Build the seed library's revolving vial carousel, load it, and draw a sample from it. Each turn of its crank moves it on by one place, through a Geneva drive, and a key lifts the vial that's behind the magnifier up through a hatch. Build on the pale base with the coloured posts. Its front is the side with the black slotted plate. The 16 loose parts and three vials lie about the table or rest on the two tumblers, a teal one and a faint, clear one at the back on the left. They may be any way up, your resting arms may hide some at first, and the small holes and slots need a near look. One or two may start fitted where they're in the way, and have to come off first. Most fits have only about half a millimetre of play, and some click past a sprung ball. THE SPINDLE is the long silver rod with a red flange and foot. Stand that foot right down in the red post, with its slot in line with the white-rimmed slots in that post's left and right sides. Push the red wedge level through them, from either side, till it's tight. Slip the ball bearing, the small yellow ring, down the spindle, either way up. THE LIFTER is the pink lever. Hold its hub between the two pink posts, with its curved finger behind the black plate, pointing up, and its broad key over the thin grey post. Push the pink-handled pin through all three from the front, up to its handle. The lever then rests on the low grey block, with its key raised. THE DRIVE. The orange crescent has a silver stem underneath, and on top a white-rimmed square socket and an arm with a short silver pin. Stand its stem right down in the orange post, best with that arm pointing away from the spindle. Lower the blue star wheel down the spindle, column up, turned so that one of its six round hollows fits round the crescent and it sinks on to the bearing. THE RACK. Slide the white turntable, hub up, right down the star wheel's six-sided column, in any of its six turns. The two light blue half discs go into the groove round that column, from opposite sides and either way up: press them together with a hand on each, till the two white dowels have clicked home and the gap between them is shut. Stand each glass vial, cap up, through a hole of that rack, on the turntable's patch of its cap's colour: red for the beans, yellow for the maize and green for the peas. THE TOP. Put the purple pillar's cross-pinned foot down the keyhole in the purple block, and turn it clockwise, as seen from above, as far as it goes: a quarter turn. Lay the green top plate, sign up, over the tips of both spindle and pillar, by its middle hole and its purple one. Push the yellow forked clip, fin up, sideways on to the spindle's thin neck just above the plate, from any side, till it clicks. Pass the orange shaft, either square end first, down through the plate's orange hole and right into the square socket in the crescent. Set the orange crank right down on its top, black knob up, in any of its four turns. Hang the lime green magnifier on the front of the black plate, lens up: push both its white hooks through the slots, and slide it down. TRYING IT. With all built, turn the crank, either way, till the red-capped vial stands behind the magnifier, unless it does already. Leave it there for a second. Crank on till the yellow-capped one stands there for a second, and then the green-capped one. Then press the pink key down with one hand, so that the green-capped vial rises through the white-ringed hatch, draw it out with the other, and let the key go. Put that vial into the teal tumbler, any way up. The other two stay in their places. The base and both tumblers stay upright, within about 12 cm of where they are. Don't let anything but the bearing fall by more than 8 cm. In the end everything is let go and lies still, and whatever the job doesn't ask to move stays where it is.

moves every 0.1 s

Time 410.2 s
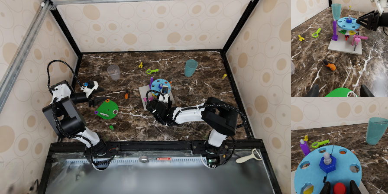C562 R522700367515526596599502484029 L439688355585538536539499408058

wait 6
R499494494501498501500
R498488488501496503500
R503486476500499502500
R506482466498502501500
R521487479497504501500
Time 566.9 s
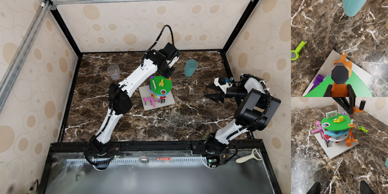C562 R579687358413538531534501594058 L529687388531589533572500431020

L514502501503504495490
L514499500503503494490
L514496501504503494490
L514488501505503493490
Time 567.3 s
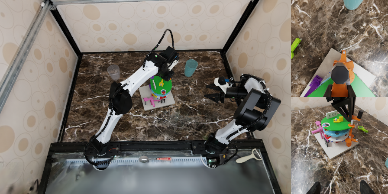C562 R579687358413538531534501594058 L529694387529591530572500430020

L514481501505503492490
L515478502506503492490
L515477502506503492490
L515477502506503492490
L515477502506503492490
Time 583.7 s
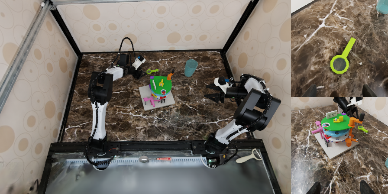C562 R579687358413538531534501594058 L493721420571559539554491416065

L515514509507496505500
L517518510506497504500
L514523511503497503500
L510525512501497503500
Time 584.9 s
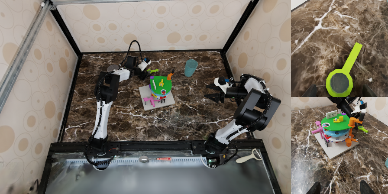C562 R579687358413538531534501594058 L500729423567560543555497417065

L506507508
L504505507
L504503508502498500500
L503503506
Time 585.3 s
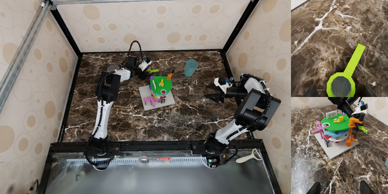C562 R579687358413538531534501594058 L501730425567560544556498417065

L502502503
L501502501
hold
hold
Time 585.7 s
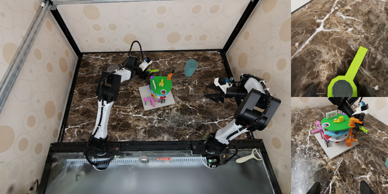C562 R579687358413538531534501594058 L502730426567559545557499418065

hold
hold
L499502499
hold
L500502499
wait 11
L500501499500500500460
L500501499500500500460
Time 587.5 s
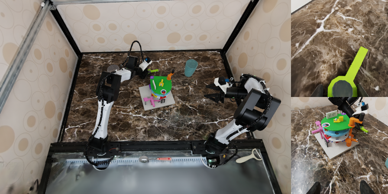C562 R579687358413538531534501594058 L502730426567559545557499418042

L499501499499500500460
L499501499499500500463
L499502499499500500463
L499501499499500500463
L499501499
L499501499
hold
L499501499
L500501499
L500501499
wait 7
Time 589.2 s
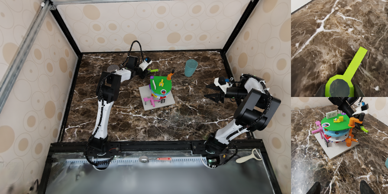C562 R579687358413538531534501594058 L502730426567559545557499418038

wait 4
L500488498
L500474498
L498456491503503505490
L496438484508506510490
L494418479514510515490
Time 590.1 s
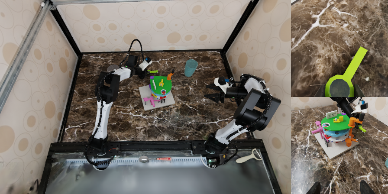C562 R579687358413538531534501594058 L501726421564566540554498416038

L497424487516509511490
L497420485519510513490
L494424482520511515490
L492419477520512519490
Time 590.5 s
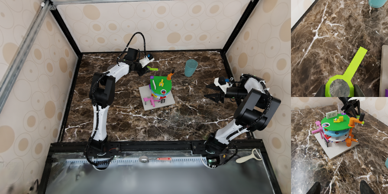C562 R579687358413538531534501594058 L499709415560570539544512411038

L494429485519510514490
L495424484520510514490
L495423482521511516490
L497422475522513519490
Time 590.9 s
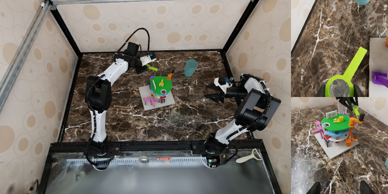C562 R579687358413538531534501594058 L498695408553575539531526408038

L499431482521510513490
L500432479521510513490
L502440473521511515490
L506441466522512518490
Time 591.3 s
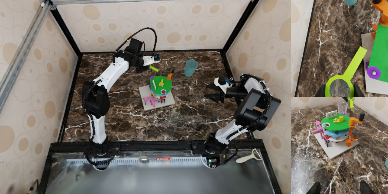C562 R579687358413538531534501594058 L500684400547578541514539409038

L512444462523512517490
L513448463523511515490
L510456468521508513490
L509471469518506512490
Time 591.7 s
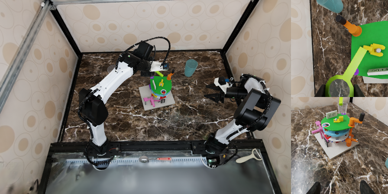C562 R579687358413538531534501594058 L506674388542579545495552415038

L511481469517505512490
L513484468517505511490
L508480479515504507490
L509477481516503505490
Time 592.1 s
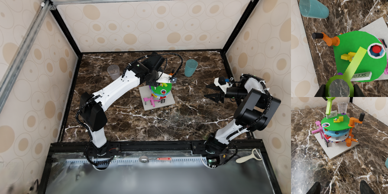C562 R579687358413538531534501594058 L514676374535581546477555420038

L511478480516503505490
L514482475517503506490
L513480479515503503490
L511482481516503503490
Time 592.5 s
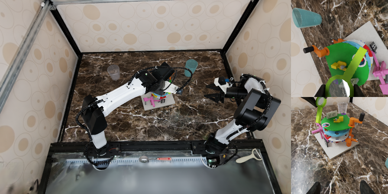C562 R579687358413538531534501594058 L519679364530582549466557426038

L511483482517503504490
L515485479518504505490
L514481484516503502490
L511490488517504503490
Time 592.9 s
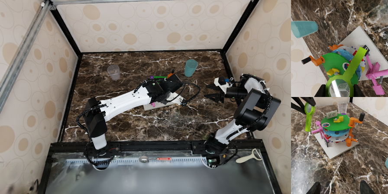C562 R579687358413538531534501594058 L524681355527580553454559434038

L509501491518505506490
L506501495517504506490
L508504496518506507490
L508509500520508508490
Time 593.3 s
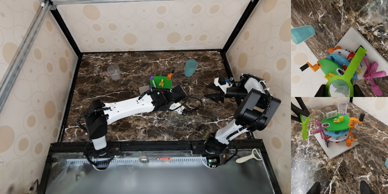C562 R579687358413538531534501594058 L526686350523579557444559442038

L503522502521509511490
L502528503521511513490
L504515508518508508490
L506511510518508506490
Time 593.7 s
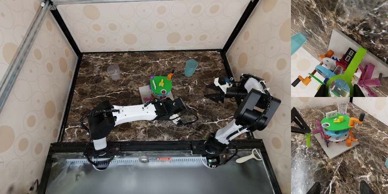C562 R579687358413538531534501594058 L524700348516575564426552458038

L507508510519507505490
L505511508518507505490
L503510510516506505490
L503504514515505503490
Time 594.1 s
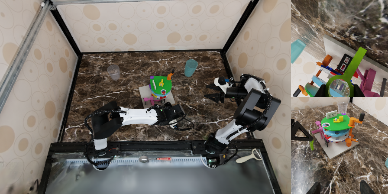C562 R579687358413538531534501594058 L524709348515571569417547469038

L503498516514504501490
L504495515513503500490
L503492512511502498490
L502489514510500497490
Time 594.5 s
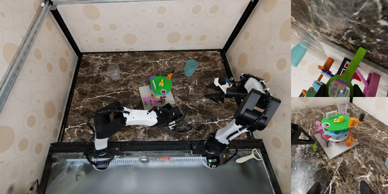C562 R579687358413538531534501594058 L524712349517568571414545477038

L500486516508499496490
L499485518508498496490
L498486519507497496490
L498487518507498497490
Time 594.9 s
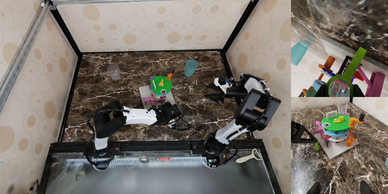C562 R579687358413538531534501594058 L524711352517567573414546478038

L499488515506498497490
L500488511506498496490
L501489509506498496490
L502488508506498496490
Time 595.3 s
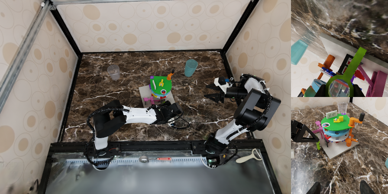C562 R579687358413538531534501594058 L523711353516566573414546478038

L501489508505498496490
L501489507505498496490
L500489507505498497490
L499491506504499498490
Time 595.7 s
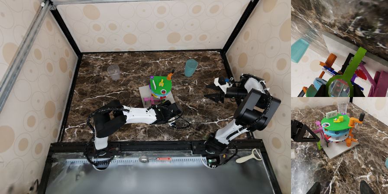C562 R579687358413538531534501594058 L524710354517564575415548478038

L499492504503499498490
L499493502
L499493502
L499493502
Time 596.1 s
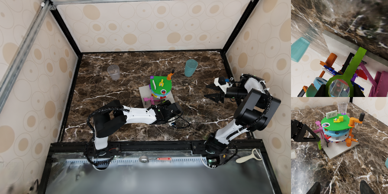C562 R579687358413538531534501594058 L524711354518564575415548479038

L499493502
L499493502
L499494502
L499496502
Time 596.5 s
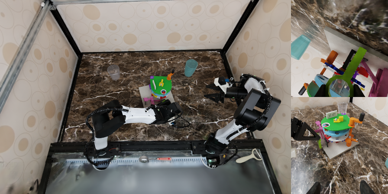C562 R579687358413538531534501594058 L523709355517562577416549479038

hold
L503503497
L503504496
L503504496
L501494498499501500490
L499484500500500500490
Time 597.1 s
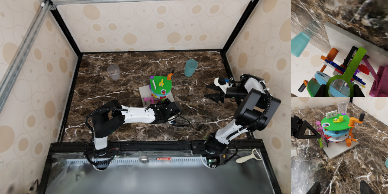C562 R579687358413538531534501594058 L523708356516561577416550478038

L499477500
L501472500
L502477501
L502487500
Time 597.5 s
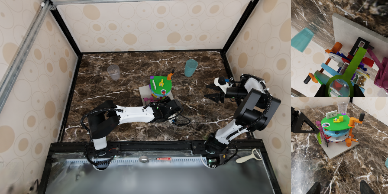C562 R579687358413538531534501594058 L523701356517561578417551479038

L500495500
L500497500
L501496500
L502496501
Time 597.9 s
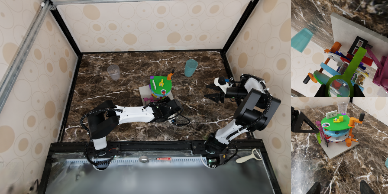C562 R579687358413538531534501594058 L522701356517561577416550478038

L502496501
L502497501
hold
hold
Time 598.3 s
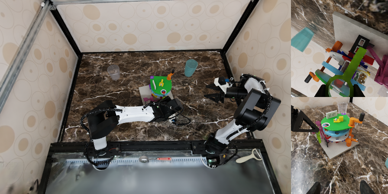C562 R579687358413538531534501594058 L523700356517561577416550479038

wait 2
L502508495
L503515492
L504518490499500500490
L503523491
L501527493498500501490
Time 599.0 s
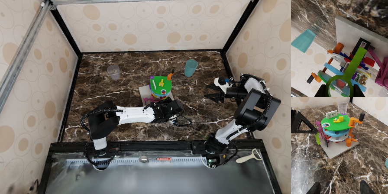C562 R579687358413538531534501594058 L524700355518561577416551479038

L499529495
L498529495
L499525495
L498521498
